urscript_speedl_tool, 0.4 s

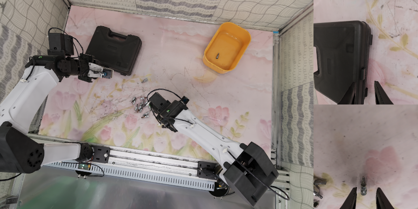R 58 714 45, 3 100 -2, 78 -3 -62, 28. L -245 631 267, 37 87 32, -21 42 -88, 30. Camera 738, 0 99 17, 100 0 0

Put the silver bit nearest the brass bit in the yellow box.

speedl(in_tool([0.000, 0.000, 0.011, 0.00, 0.00, 0.00]), a=5) # right
rq_move(175) # right
speedl(in_tool([0.000, 0.000, 0.000, 0.00, 0.00, 0.00]), a=5) # left
rq_move(169) # left
